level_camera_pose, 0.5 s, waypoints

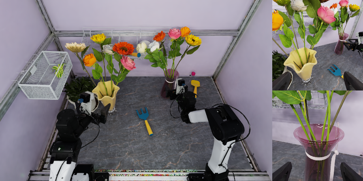R 233 722 648, -26 2 97, 97 0 26, 89. L -167 564 400, 40 15 90, 91 -1 -40, 88. Camera 889, 0 77 64, 100 0 0
R558680412474502597597500526089 L458641350540515590591499460088

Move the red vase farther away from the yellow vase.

R556682424474502597597500526089 L458641350540515590591499459089
